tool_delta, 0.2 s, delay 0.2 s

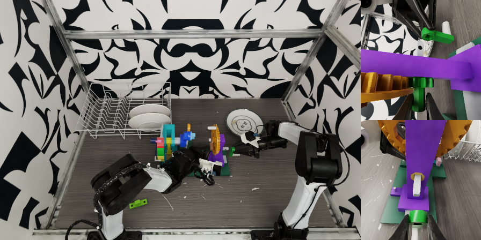R 252 779 466, -92 40 0, -5 -12 99, 24. L 127 764 453, 68 24 69, 1 94 -34, 16. Camera 887, 1 78 63, 100 -1 0

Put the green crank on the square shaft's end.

R518498497500504501486 L500500500500500500486
